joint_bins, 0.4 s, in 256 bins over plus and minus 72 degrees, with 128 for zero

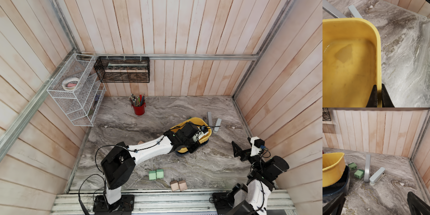R joints -51 41 9 17 -62 -15, 247 -372 180, 97 20 -12, 21 -98 3, 93. L joints -57 107 81 -19 8 3, 259 -140 150, 26 -66 -70, -90 -42 6, 6. Camera -83 71 880, 63 -2 -77, -2 -100 0

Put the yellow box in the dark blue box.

128 128 128 128 128 128 255 130 127 122 131 128 130 0
